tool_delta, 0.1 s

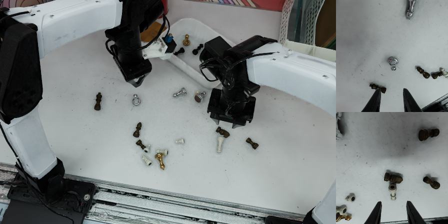R 150 645 332, 2 100 -3, 96 -3 -28, 35. L -83 604 438, 1 100 0, 47 0 -88, 34. Camera 717, 0 87 49, 100 -1 0

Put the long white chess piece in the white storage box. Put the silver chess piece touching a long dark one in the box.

R489498503503503494501 L496501512501500502501
